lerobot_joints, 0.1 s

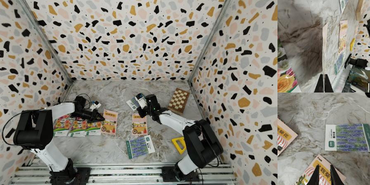R joints 26 94 53 -2 -13 -5, 373 -75 104, 53 52 -66, 64 -76 -9, 19. L joints 0 106 60 -43 53 2, 310 174 66, 2 -80 -60, -4 -60 80, 3. Camera -57 -59 797, 64 -2 -77, -1 -100 1
{"right_j1.pos": 26.4, "right_j2.pos": 93.8, "right_j3.pos": 53.1, "right_j4.pos": -2.2, "right_j5.pos": -13.3, "right_j6.pos": -5.1, "right_grip.pos": 20, "left_j1.pos": 0.4, "left_j2.pos": 105.5, "left_j3.pos": 60.1, "left_j4.pos": -43.4, "left_j5.pos": 52.7, "left_j6.pos": 1.5, "left_grip.pos": 3}

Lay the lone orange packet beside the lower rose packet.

{"right_j1.pos": 25.1, "right_j2.pos": 96.0, "right_j3.pos": 55.3, "right_j4.pos": -0.5, "right_j5.pos": -14.1, "right_j6.pos": -21.3, "right_grip.pos": 20, "left_j1.pos": 1.9, "left_j2.pos": 108.6, "left_j3.pos": 59.3, "left_j4.pos": -44.3, "left_j5.pos": 53.2, "left_j6.pos": 3.8, "left_grip.pos": 19}
